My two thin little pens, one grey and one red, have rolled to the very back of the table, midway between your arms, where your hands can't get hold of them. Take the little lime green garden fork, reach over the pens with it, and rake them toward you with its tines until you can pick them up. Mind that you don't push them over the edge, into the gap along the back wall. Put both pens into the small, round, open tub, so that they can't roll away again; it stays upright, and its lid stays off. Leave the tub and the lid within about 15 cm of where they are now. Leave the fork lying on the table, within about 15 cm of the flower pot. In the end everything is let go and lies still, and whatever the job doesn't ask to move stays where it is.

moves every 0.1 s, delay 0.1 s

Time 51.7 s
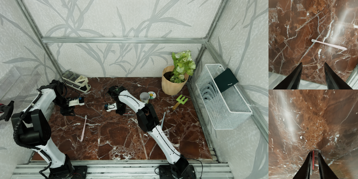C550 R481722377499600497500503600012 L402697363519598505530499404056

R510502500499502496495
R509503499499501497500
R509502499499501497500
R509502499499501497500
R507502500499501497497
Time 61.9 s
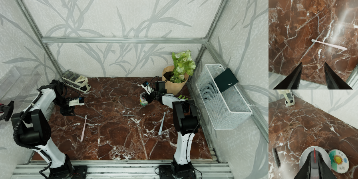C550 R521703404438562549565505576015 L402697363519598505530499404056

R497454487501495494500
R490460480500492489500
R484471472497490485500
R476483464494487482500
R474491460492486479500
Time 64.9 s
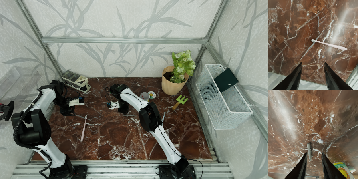C550 R488715376508600499508500600035 L402697363519598505530499404056

R506499488495496495500
R506499488495497496500
R506499488495497496500
R505499489496497496500
R504499492497498497500
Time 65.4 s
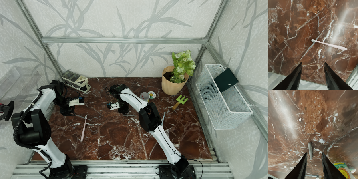C550 R489715375510599498506502600035 L402697363519598505530499404056

R503499495
R502500499
hold
hold
hold
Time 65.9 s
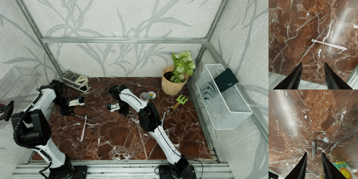C550 R490715373512599495504504600035 L402697363519598505530499404056

R499502501
R498504500500501499500
R497507499500501498500
R497509498500501497500
R497509496500501497500
R497508496
R498505498
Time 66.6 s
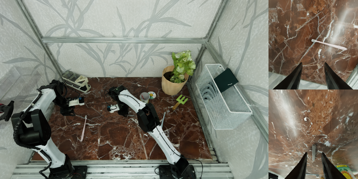C550 R489718372514599495504505600035 L402697363519598505530499404056

R499506499
R499509500
R499509500
R498509501
R498511500
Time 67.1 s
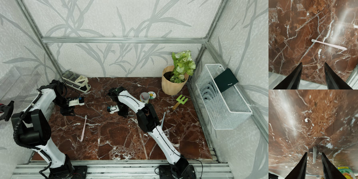C550 R489720372515599494504505600035 L402697363519598505530499404056

R499510500
R498510501
R498510501
R500500500500500500500
hold
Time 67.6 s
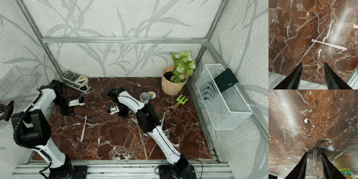C550 R489721372516599495503505600035 L402697363519598505530499404056

hold
hold
R500500500500500500465
R500500500500500500465
R500500500500500500486
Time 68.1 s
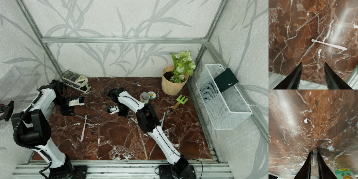C550 R489721372516599495503505600011 L402697363519598505530499404056

R500500500500500500494
R500500500500500500494
R500500500500500500494
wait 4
R501493501
R501485502500501501494
R505474504501503504494
R509467505502505507494
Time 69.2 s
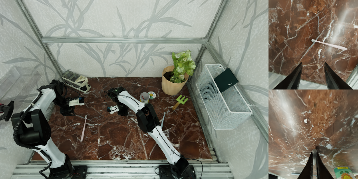C550 R489719372516599495503504600007 L402697363519598505530499404056

R516458506504508512494
R519444511508511517494
R518435519512513523494
R514435524515514527494
R513444524514515527494
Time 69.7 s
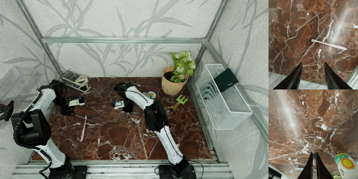C550 R499705374502600498515502599007 L402697363519598505530499404056

R513452523513515527494
R512456524513515527494
R513457525514514528494
R513456527515514528494
R513455529515514528494
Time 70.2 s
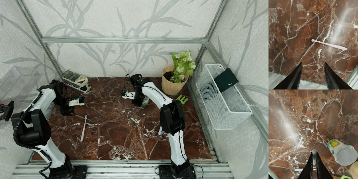C550 R508695379480598508532499595007 L402697363519598505530499404056

R513456531516514528494
R513458531516514528494
R515461531516514528494
R513461531516513527494
R507464526515509522494
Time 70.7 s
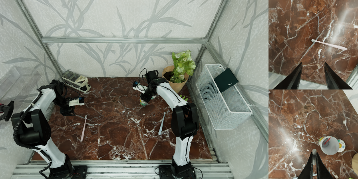C550 R518688388459588525551499586007 L402697363519598505530499404056

R504465524514507520494
R503467521514506518494
R504468518513506517494
R506468517512506515494
R503468514512504512494
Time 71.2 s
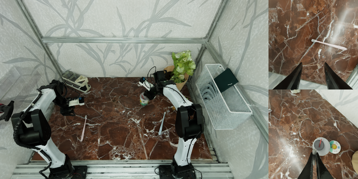C550 R523686395448578536561503580007 L402697363519598505530499404056

R501469512512503511494
R501471510511503510494
R503471511511503510494
R505471512511503510494
R505471512511503510494
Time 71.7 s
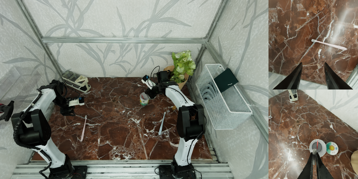C550 R525685398445573541563505577007 L402697363519598505530499404056

R503472509510503509494
R500472506510502508494
R498473504509501506494
R498473504509500505494
R498473504509500505494
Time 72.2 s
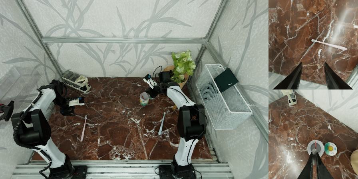C550 R526685399444571543565506576007 L402697363519598505530499404056

R498473504509500505494
R499475503508500504494
R500484503506500503494
R500494503503500502494
R500503502
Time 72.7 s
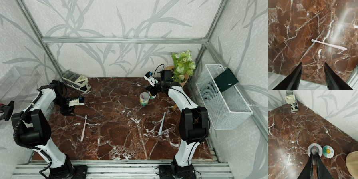C550 R525677400441564548565503576007 L402697363519598505530499404056

R500505500
R500505500
R501505500
R501503500
R501503500
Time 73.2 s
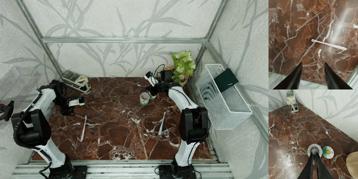C550 R525677400440564549565503576007 L402697363519598505530499404056

R500503500
R500503500
R500503500
R500503500
R500503500
R500503500
R500503500
R500503500
R500503500
R500503500
R500502500
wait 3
R495505504
R490511508
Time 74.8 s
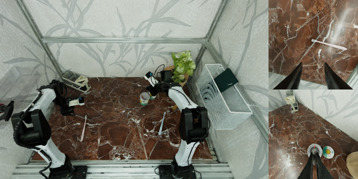C550 R525678400440564548565503576007 L402697363519598505530499404056

R485518512
R481520516
R482521514
R487522512503501499494
R494523508503502499494
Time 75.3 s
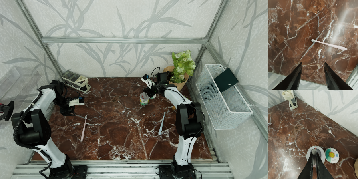C550 R521688403440566546564505576007 L402697363519598505530499404056

R498523506503502500494
R498517504504501500494
R497512505504501500494
R497508506505501500494
R498507506504501500494
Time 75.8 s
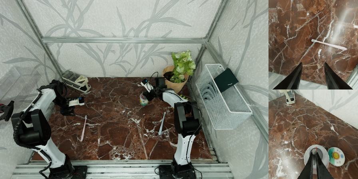C550 R521697403441566546565505576007 L402697363519598505530499404056

R498507504503501500494
R498506504
R498506504
R498507504
R498506503
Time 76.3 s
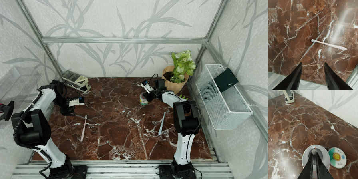C550 R521701403441566547565504576007 L402697363519598505530499404056

R498505503
R499503503
R498501503
R498501502
R498500502502501500514
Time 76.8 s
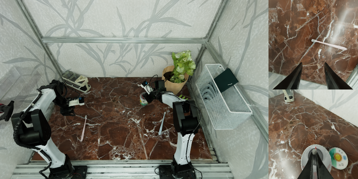C550 R521702403441565547565504576007 L402697363519598505530499404056

R499500502502501500511
R498500502501501500508
R498499502
R498499502
R498499501
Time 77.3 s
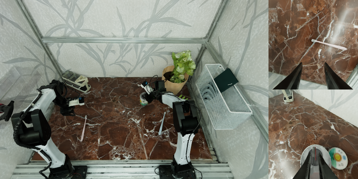C550 R521702404441565548566503575018 L402697363519598505530499404056

hold
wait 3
R501493500
R502487499
R504478497
R507469495
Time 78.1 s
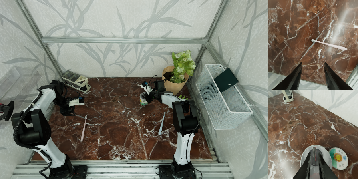C550 R521702403442565548566504575018 L402697363519598505530499404056

R512460491502499500506
R517453487503499500506
R522451483504499501527
R526455480504499501524
R521467480502498501522
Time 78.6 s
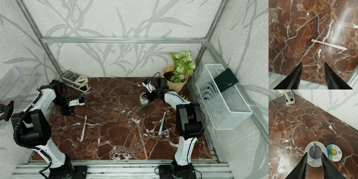C550 R525693401442566548567504574040 L402697363519598505530499404056

R514480480500497501510
R509489482499497501506
R508492483499497500500
R509488484
R509484486
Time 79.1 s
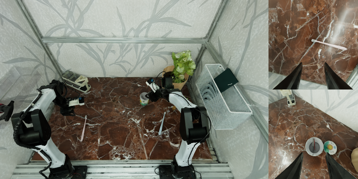C550 R529689397442566548567504575056 L402697363519598505530499404056

R507484488502498501500
R505486490502498501500
R504489491
R504490491
R503489492
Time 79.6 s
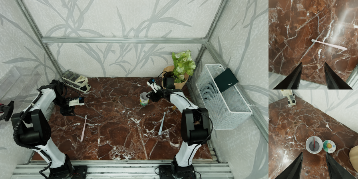C550 R530688396442566548566503575056 L402697363519598505530499404056

R503489492
R503489494
R501493496
R500498497
R500502499
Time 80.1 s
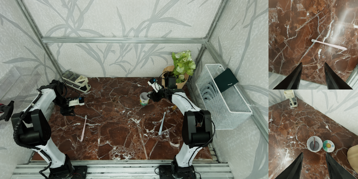C550 R531684394441564549565502576056 L402697363519598505530499404056

R500503499
hold
hold
hold
hold
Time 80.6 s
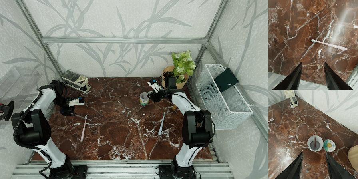C550 R531685393441565548565503576056 L402697363519598505530499404056

hold
hold
hold
hold
hold
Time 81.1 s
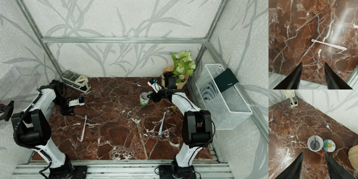C550 R531685393441565548565503576056 L402697363519598505530499404056

hold
hold
hold
hold
hold
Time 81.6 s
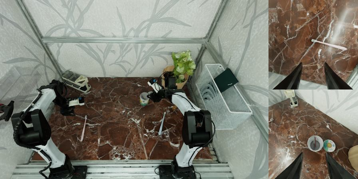C550 R531685393441565548565503576056 L402697363519598505530499404056

done
